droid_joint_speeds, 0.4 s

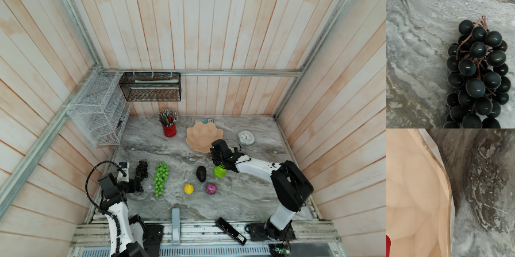R joints 36 102 60 -6 14 104, 389 -62 86, 66 20 -72, -69 -22 -69, 47. L joints 34 47 21 -23 22 24, 235 384 97, 72 2 -69, 3 -100 -1, 91. Camera -91 66 910, 63 -1 -78, -2 -100 0

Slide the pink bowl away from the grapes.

[-0.03, 0.15, 0.06, 0.09, -0.02, -0.02, 0.50, -0.02, 0.01, 0.23, -0.19, -0.10, -0.12, 0.02]
